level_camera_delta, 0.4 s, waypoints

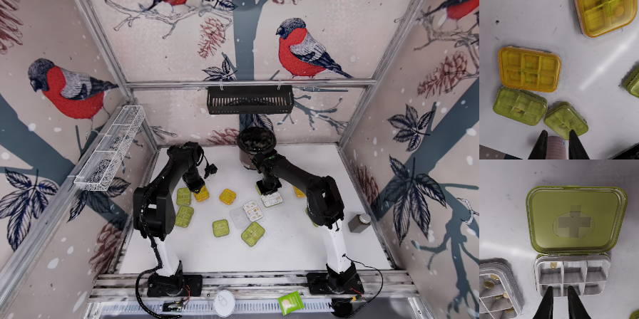R 128 833 490, 5 100 4, 94 -6 33, 12. L -206 764 470, 0 100 -2, 60 -1 -80, 18. Camera 887, -1 76 65, 100 1 0

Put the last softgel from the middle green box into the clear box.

R493513503500500499499 L500500501500500500499
